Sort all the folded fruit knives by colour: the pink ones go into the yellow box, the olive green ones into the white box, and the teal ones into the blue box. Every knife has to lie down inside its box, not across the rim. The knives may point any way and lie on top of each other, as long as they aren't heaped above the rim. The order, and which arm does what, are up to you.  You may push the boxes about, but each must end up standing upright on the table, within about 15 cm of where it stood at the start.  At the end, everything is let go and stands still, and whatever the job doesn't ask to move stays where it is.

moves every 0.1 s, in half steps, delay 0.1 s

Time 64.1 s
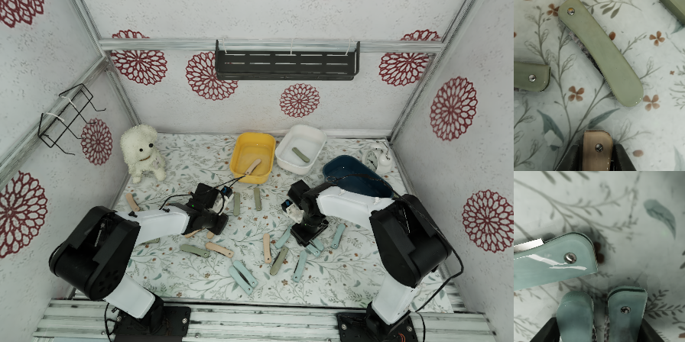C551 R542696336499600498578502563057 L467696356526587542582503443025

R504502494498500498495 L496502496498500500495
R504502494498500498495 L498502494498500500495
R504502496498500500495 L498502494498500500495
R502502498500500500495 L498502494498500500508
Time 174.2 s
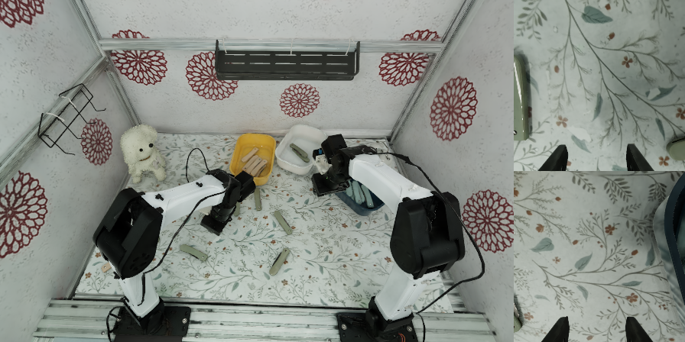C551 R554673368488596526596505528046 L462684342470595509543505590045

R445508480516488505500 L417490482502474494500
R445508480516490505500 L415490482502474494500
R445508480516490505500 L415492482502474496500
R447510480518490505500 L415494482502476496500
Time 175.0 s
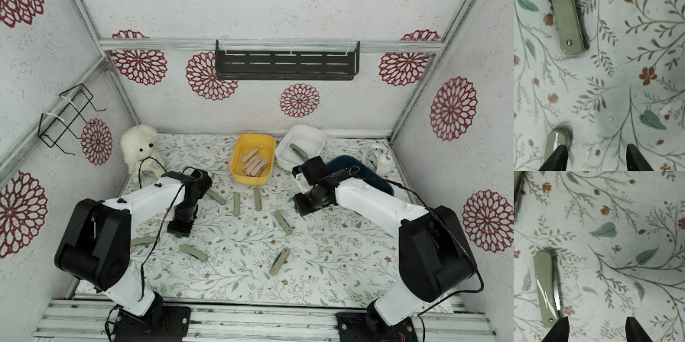C551 R538679356480593531591505541046 L435686339469595498512505599045

R451512482518492503500 L411494482504480504500
R453512486518494503500 L417492482504484504500
R460510490518494503500 L427490485504488504500
R466506496518496503500 L439490487504490504500
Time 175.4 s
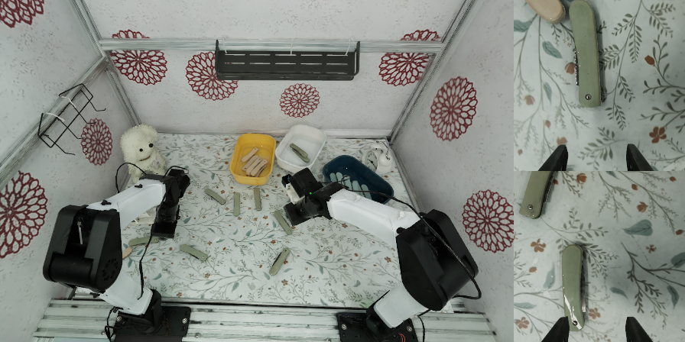C551 R531683351478592534588504547046 L422687337469595495498505600045

R478500503514498503500 L459490488
R482500505514500503500 L467490487502498504500
R486502507512500503500 L469488487
R486508501510500502500 L467488487502500502500
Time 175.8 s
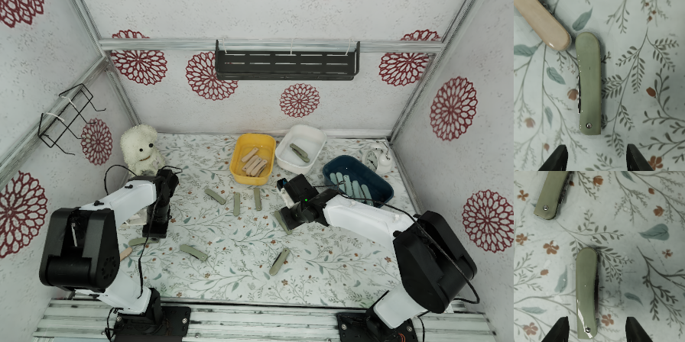C551 R527684350477590537587502549046 L416687337468595494492504600045

R488508501510498502500 L469488485502500502500
R488508503508498502500 L473488485502500502500
R490508500508500502500 L475488485
R490508500508500502500 L475488485502500502500
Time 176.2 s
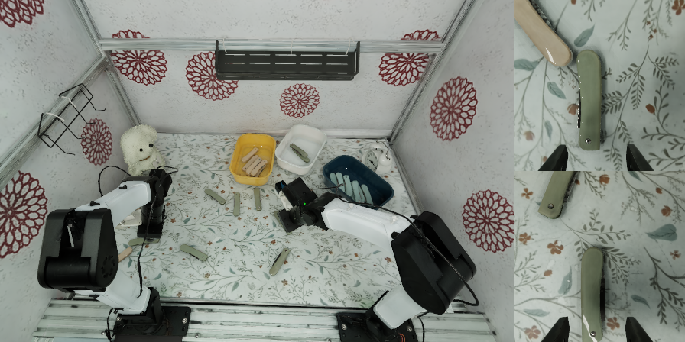C551 R526685349476589538587502549046 L413688337468595493490504599045

R490512498508498502500 L475488485
R492510502506500500500 L481486487
R494504504506500500500 L489486488
R494502506506500500500 L493486488
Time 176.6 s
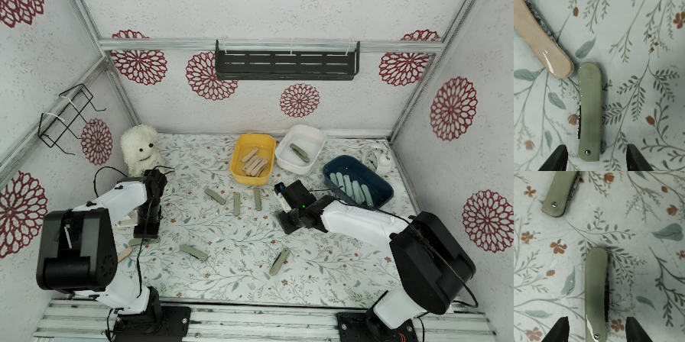C551 R525686349476589539587502550046 L410688336468595492489504599045

R494502506 L493486488
R494502504 L493486488
R496504504 L493486488
R500506502 L494488490
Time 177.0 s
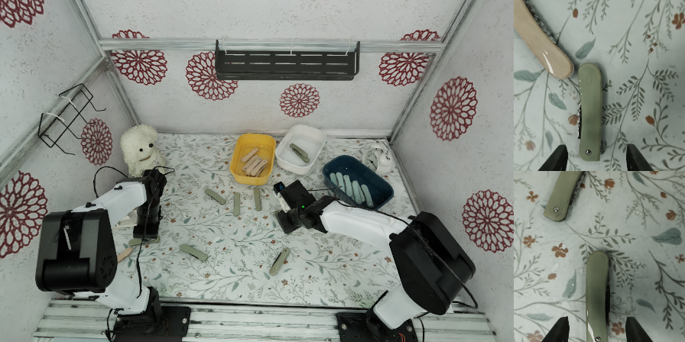C551 R524686349475588541587501550046 L410687336468595493489503599045

R502506500 L496494490
R502506498 L498500490
R502506498 L500502492
R502504498 L500500494
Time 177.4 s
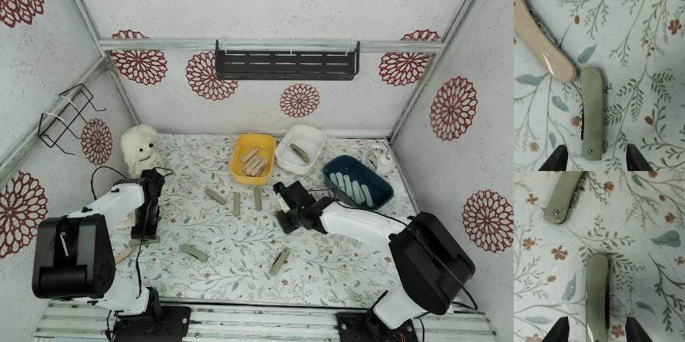C551 R524686350476588542587501550046 L409686335467594494490502600045

R500504498
hold
hold
hold
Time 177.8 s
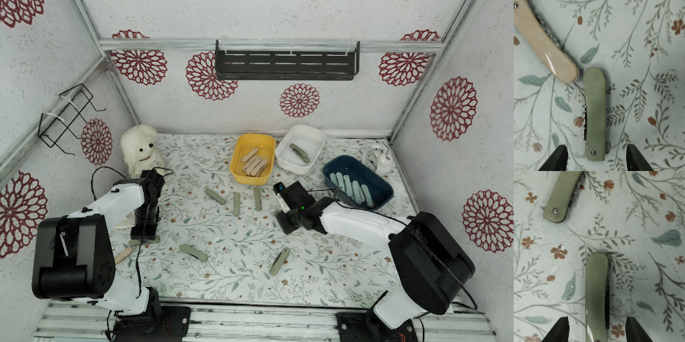C551 R525686350476588541587500550046 L409686335467594494490503599045

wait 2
R494516510 L494516498500498500500
R489528519 L488530497
R485532525 L486536499500496500500
R483522527 L486534507
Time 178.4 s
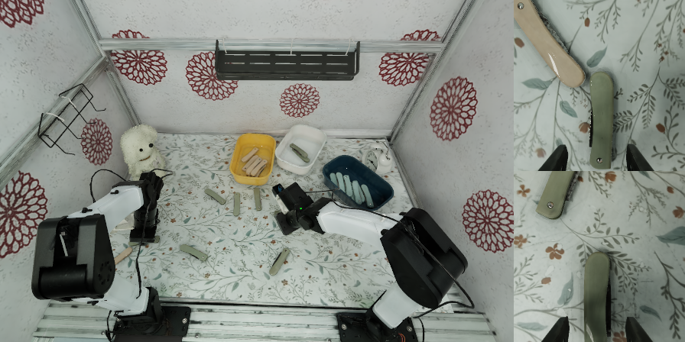C551 R524691350477589539587500550046 L408688333468594492489505599045

R483500525506502506500 L491524514
R483494527508500508500 L493526512
R483494527506500506500 L495526512
R485500525506500506500 L494530508
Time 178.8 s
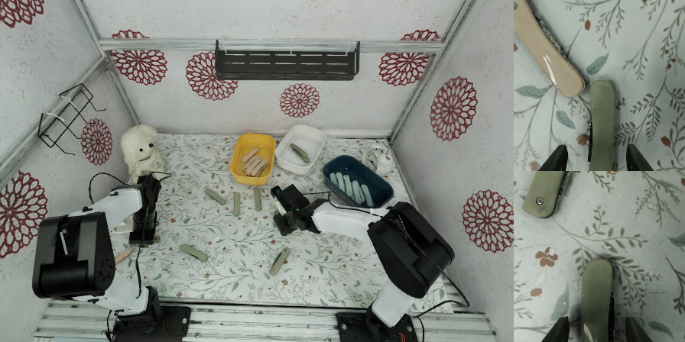C551 R523695351477589539587500549046 L407691333468594493488504599045

R487502523 L492530508
R487498523504500504500 L492528508
R487504523 L492528510
R491504518 L494524510
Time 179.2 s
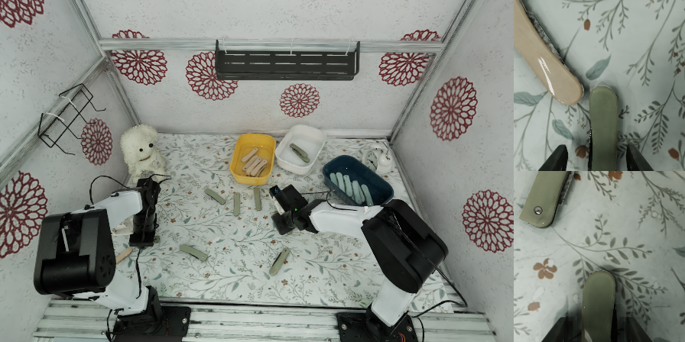C551 R522696353477588541587500549046 L405694333468594492488504599045

R495504512 L496518510
R500504506 L498512510
R500504504 L498510508
R500504504 L500510508
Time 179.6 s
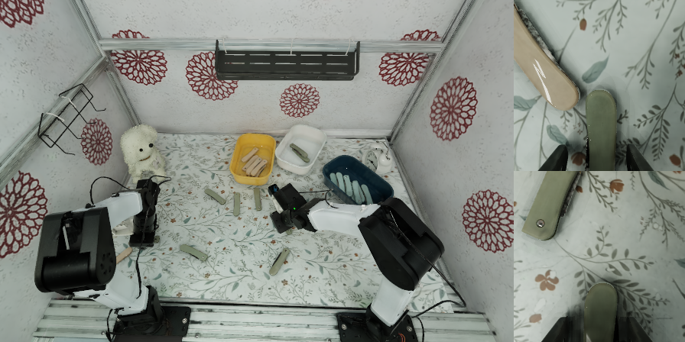C551 R521696355476588542587501549046 L405695333468594493488503599045

R500504504 L500510506
R502504502 L500510506
R502504500 L500506506
R502504498 L500504504
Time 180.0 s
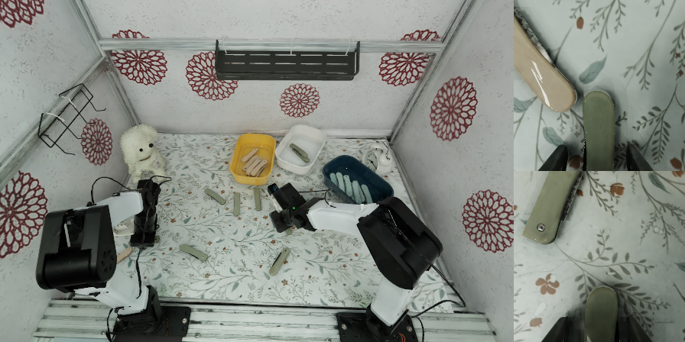C551 R520696355476588542587501549046 L405696333467594493488504599045

R502504498 L500504502
R502504496 L502504502
R502504496 L502504502
R502504496
R502504496
R502504496
R502504496
R502504496
R502504498
R502504498500500500495 L502502502500500500495
R502502498500500500495 L502502502500500500495
R502502496500500500495 L502502500500500500495
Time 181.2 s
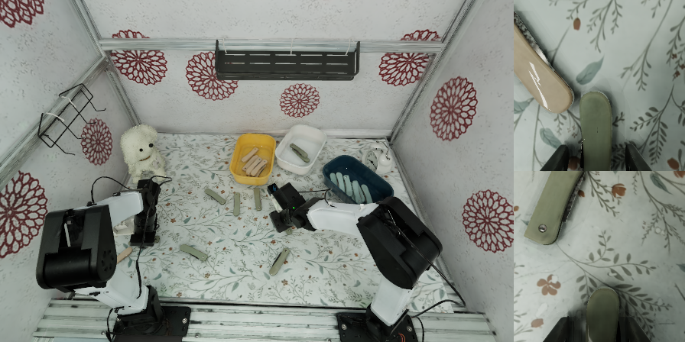C551 R520696355475588541587501550043 L405696334467594493488503599042

R504502498500500498495 L502502498500500500495
R506502498500502498495 L502502498500500498495
R506502498500502498495 L502502498500500498495
R506502498500502498495 L504502498500500498495
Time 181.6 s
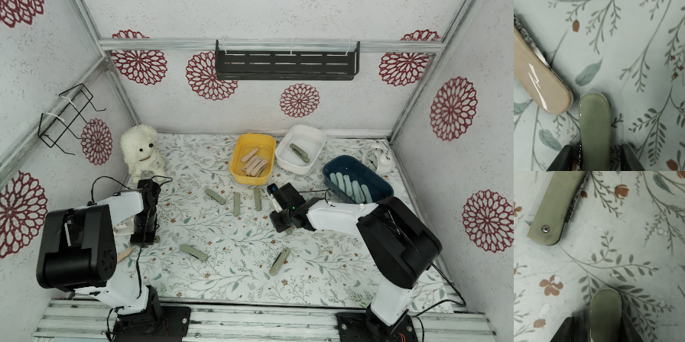C551 R520696355474587541587502550037 L404696334466594493488503599036

R506502498500502498495 L504502498500500498495
R506502498500502498495 L504502498500500498495
R506502498500502498495 L504502498500500498495
R506502498500502498495 L504502498500500498495
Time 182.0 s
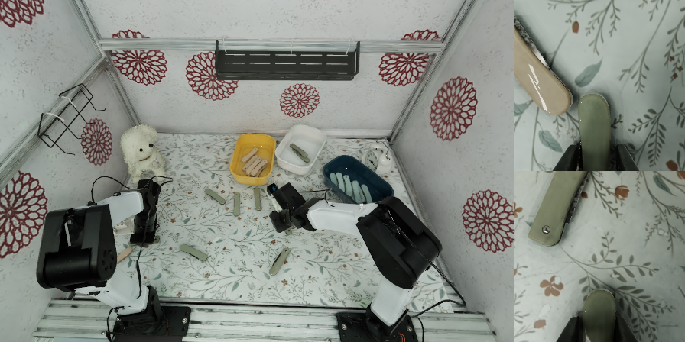C551 R519696355474587541586502550029 L404696334466594493488503599028

R508502498500502498495 L504502498500500498495
R508502498500502498495 L504502498500500496495
R508502498500502498495 L504502498500500496495
R508502498498502496495 L506502500500500496495
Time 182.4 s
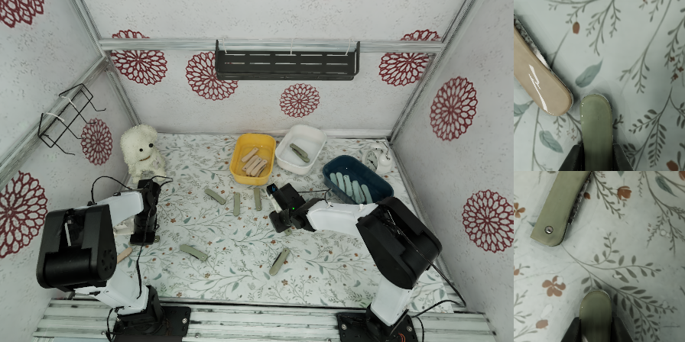C551 R519696355474587542586502551025 L404696334466594493488503599023

R508502498498502496495 L506502500500500496495
R508502498498502496508 L506502500500500496495
R506500500 L506502500500500496508
R508484500500502498490 L508486500500500498490
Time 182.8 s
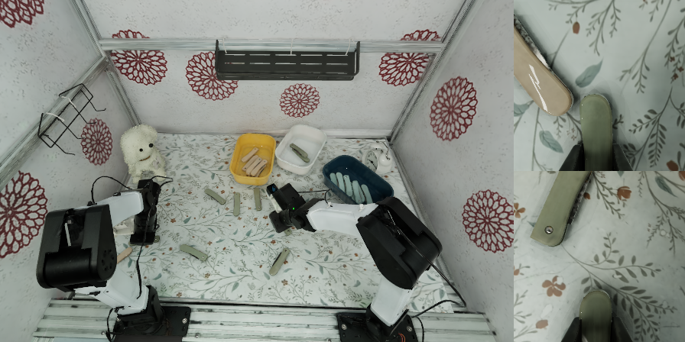C551 R519696355474587542586502551025 L404696334466594493489503599022

R510468498 L510470500
R514442503 L520448499500504498490
R515416511502498502490 L530426501500510498490
R510400536508496508490 L544414506504514500490
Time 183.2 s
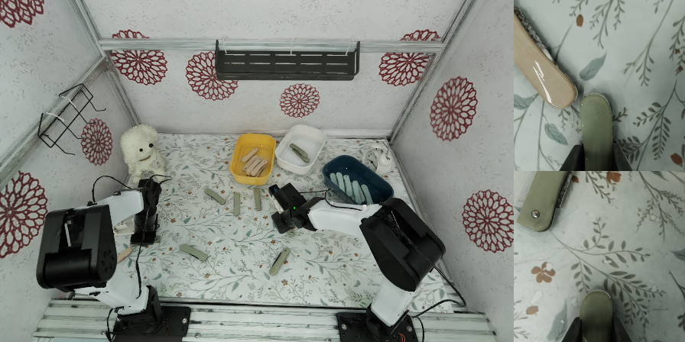C551 R523696353479590539587499549024 L406695333468594492490505599022

R499384560517494515490 L550414506504516502490
R490384579521490519490 L560430499502516502490
R486390587521488521490 L564442495500516502490
R486400589519486521490 L568452495502514502490
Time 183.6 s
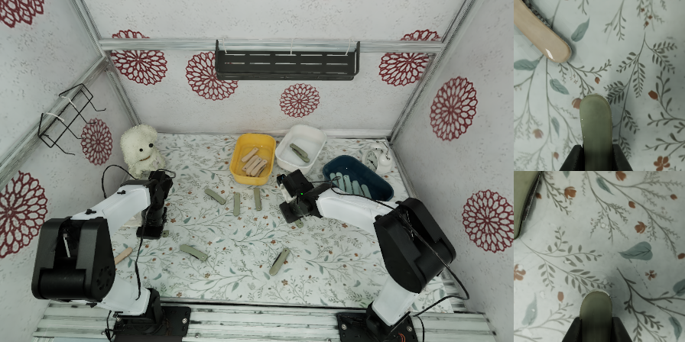C551 R530687360483591539589497546024 L416686335470595496503505600022

R484410593519486521490 L568456499504514504490
R484426593517484519490 L568460501506514504490
R484436593515484519490 L570464503506512504490
R484438595515484519490 L568470505506512504490
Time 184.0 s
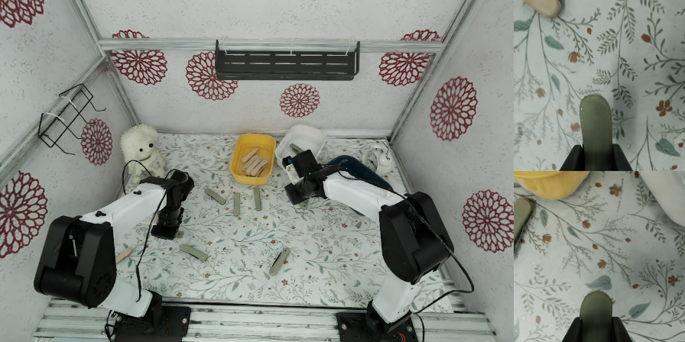C551 R534679372481589542589497546024 L429684334470595499515506599022

R484434597519484519490 L570476505506512504490
R484434599519484519490 L568484505504512504490
R484434599521484519490 L570486505504512504490
R485436603521484519490 L570486507504512504490
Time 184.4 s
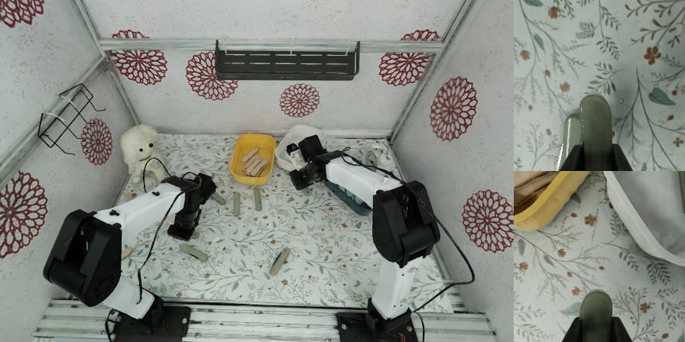C551 R538677384479588543588498547024 L441683334470595503526505596022

R487438601521484519490 L572486507506514504490
R487442603521484519490 L570488507506514504490
R487444601521484519490 L570490507506514504490
R487450601521484517490 L573490511506514502490
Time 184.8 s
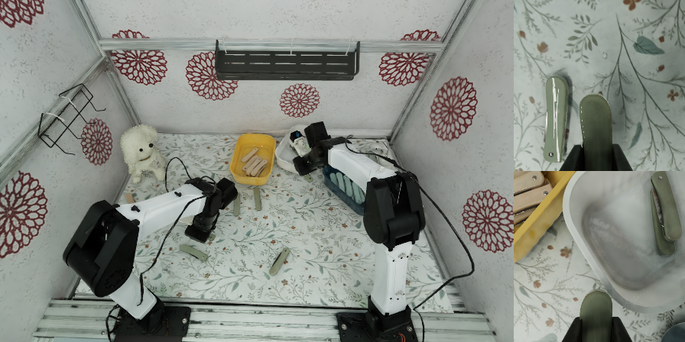C551 R541675398476586544588499548024 L454685334471595506537505593022

R487454601521484517490 L575492511506514502490
R485462601521486517490 L575494513508514502490
R484468599521486517490 L577496513508516502490
R482482593521486517490 L577498513508516502490
